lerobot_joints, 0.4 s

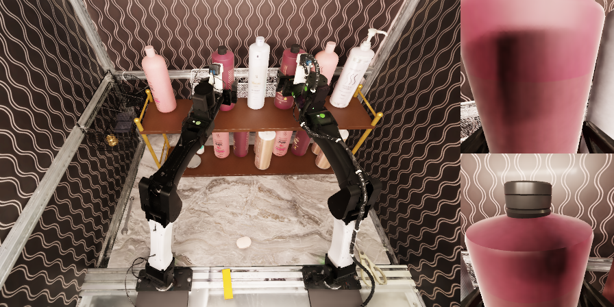R joints 16 115 126 -4 8 -1, 588 -172 490, 99 12 10, 12 -99 0, 92. L joints -23 117 122 1 -4 -1, 580 75 466, 95 -31 10, -31 -95 1, 91. Camera -122 51 907, 63 1 -78, -1 -100 -2
{"right_j1.pos": 16.3, "right_j2.pos": 115.1, "right_j3.pos": 125.6, "right_j4.pos": -4.1, "right_j5.pos": 7.9, "right_j6.pos": -1.3, "right_grip.pos": 100, "left_j1.pos": -22.7, "left_j2.pos": 117.4, "left_j3.pos": 122.3, "left_j4.pos": 1.1, "left_j5.pos": -4.2, "left_j6.pos": -0.7, "left_grip.pos": 99}

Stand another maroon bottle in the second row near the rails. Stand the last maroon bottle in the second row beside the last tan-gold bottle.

{"right_j1.pos": 15.7, "right_j2.pos": 119.9, "right_j3.pos": 131.7, "right_j4.pos": -7.0, "right_j5.pos": 6.7, "right_j6.pos": -1.3, "right_grip.pos": 100, "left_j1.pos": -22.3, "left_j2.pos": 121.3, "left_j3.pos": 128.0, "left_j4.pos": -1.3, "left_j5.pos": -3.9, "left_j6.pos": -0.6, "left_grip.pos": 100}
